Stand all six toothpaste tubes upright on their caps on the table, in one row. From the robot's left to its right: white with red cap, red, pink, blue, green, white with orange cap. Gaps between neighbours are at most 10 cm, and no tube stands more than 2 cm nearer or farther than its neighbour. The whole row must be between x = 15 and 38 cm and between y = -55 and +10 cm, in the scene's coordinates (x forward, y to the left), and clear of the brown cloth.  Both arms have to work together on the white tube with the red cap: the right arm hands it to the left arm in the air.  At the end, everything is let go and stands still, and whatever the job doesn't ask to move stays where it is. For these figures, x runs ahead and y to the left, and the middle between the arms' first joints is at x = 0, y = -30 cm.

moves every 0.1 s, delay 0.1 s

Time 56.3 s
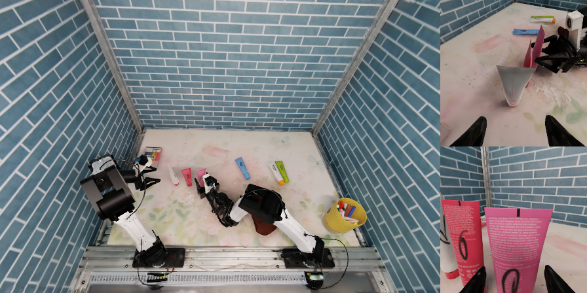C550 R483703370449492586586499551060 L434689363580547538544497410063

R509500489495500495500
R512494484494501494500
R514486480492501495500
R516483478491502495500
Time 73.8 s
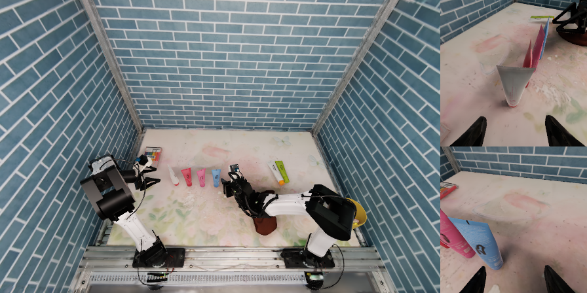C550 R518697365465548580593506536060 L434689363580547538544497410063

R541510502480501490500
R546504506481502492500
R545504505481501493500
R547506504480500492500
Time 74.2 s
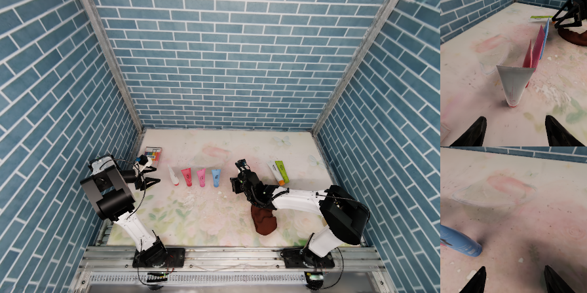C550 R531698368471563572594507532060 L434689363580547538544497410063

R547506504480500492500
R546506503480499492500
R546506502480498492500
R546506501481497493495
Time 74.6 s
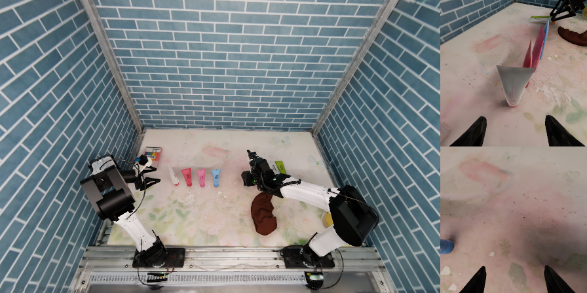C550 R545699374477576561596508526060 L434689363580547538544497410063

R546506501481497493495
R545507500480497493500
R544510500479497493500
R544514498478497493500
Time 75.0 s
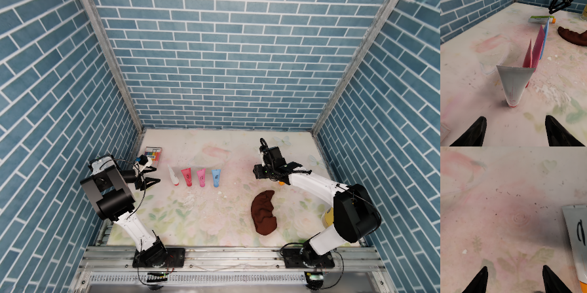C550 R559698380482584552597508522056 L434689363580547538544497410063

R545517496477497493500
R545516495476497493495
R544514496475497493495
R541513494476497494495
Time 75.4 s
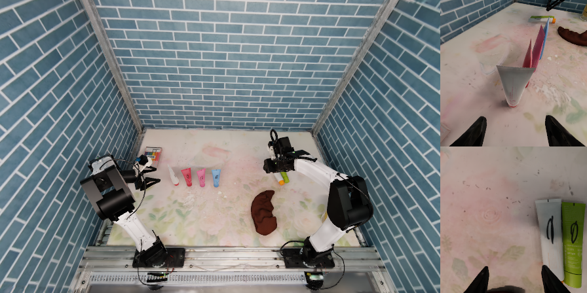C550 R571700384487591539598506519053 L434689363580547538544497410063

R541514492474498494495
R539515489474498494495
R534514488475498495500
R529513484475499496495
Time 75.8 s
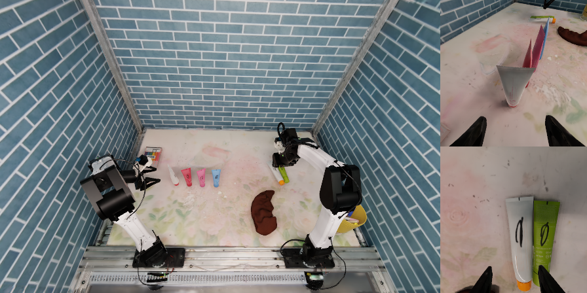C550 R585703391493597522599504516047 L434689363580547538544497410063

R524511481476499496495
R521509481478499496500
R519508479480499496500
R516507478482499497500
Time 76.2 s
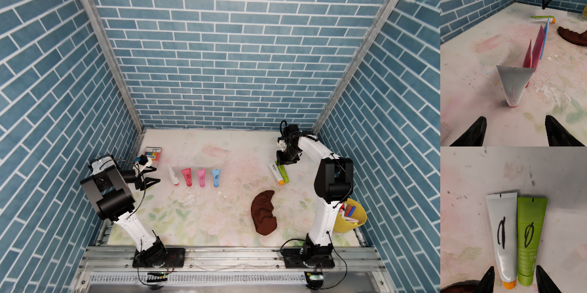C550 R590705392495599509599504515042 L434689363580547538544497410063

R515507479482500497500
R514507481482500496500
R515507482481500496500
R514507480482500496500
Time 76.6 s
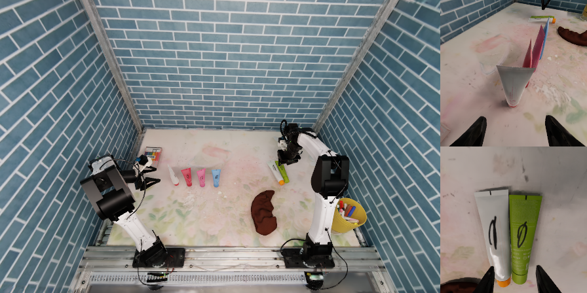C550 R592707393497600502599503514042 L434689363580547538544497410063

R513506477481501496500
R511506476481501496500
R509504478483501497500
R508503477486500498500
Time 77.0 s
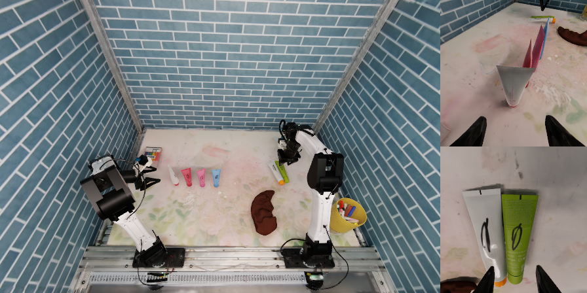C550 R593709394500600493599501513042 L434689363580547538544497410063

R507501476487500498500
R507500478489501499500
R507500480490501499500
R507500481490500499500
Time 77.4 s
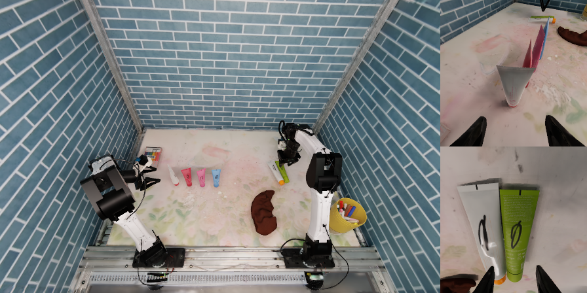C550 R594709393500600491599501513042 L434689363580547538544497410063

R506500483491500499500
R504501486493500499500
R502501489495500499500
R501500493497500500500
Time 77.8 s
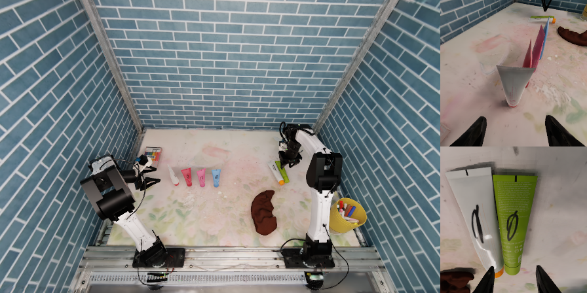C550 R595709390501599485599501512042 L434689363580547538544497410063

R500500496
R500501498
hold
hold
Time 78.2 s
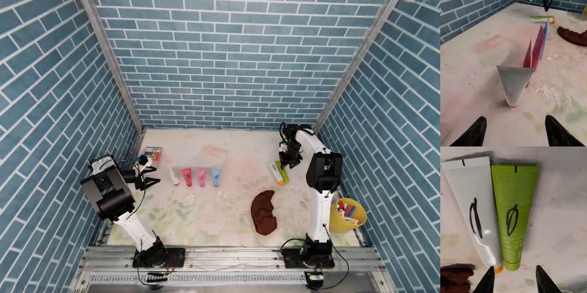C550 R595709388501598483599501512042 L434689363580547538544497410063

hold
R501508501
R502515502501501500500
R503521504502502500500
R504523506503502500500
R502520507502502500500
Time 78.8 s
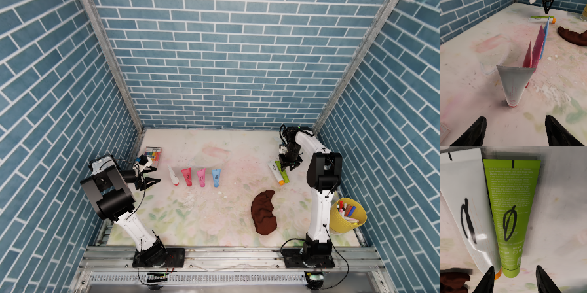C550 R596713387501598482599501511042 L434689363580547538544497410063

R501519506
R500517504500501500500
R500517501499501500500
R500515501499501500500
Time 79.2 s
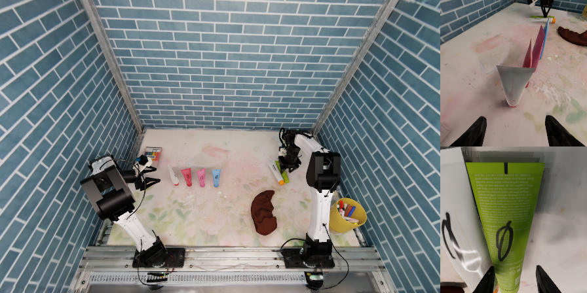C550 R597718388501598481599501511042 L434689363580547538544497410063

R500514501498501500500
R500511501
R500507501
R499503503
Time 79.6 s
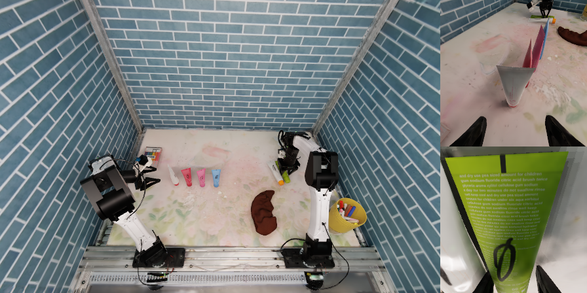C550 R597722387501598478599501511042 L434689363580547538544497410063

R499501503
R499501503
R499501503
R499501503501501500494
R499501502501501500494
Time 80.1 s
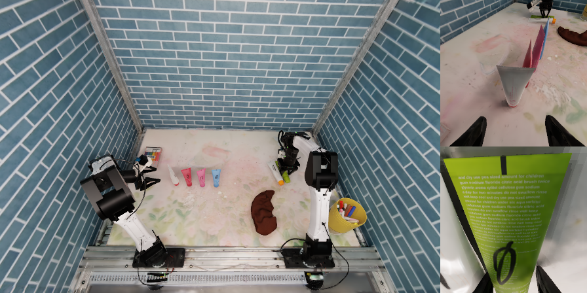C550 R597722387501598478599501511040 L434689363580547538544497410063

R499500502501501500489
R500500501501500500489
R500500500500500500489
R499500500500500500489
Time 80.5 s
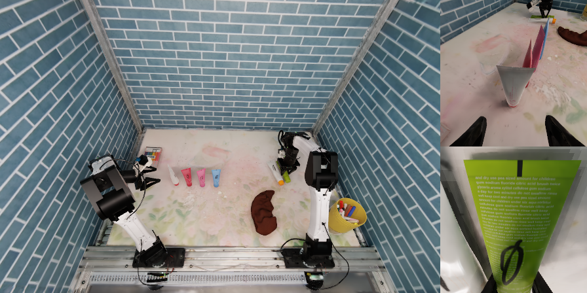C550 R597722388502598479599501510031 L434689363580547538544497410063

R499500500500500500494
R500500500500500500494
R500500500500500500494
R500500500500500500504
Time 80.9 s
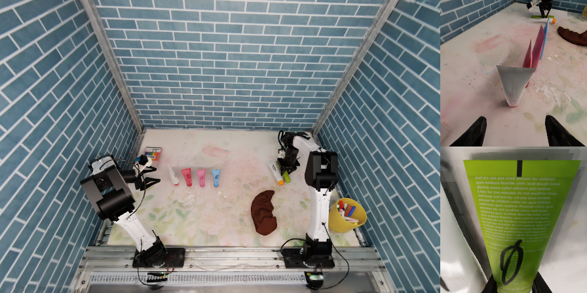C550 R597722388502598479599501510030 L434689363580547538544497410063

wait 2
R500496501501500500500
R500491502502500500500
R499482504504500500500
R499473506507500501500
R499461509509500501500
R499450511512500501500
R496448510517499502500
R494451507521499503500
R486458502525499504500
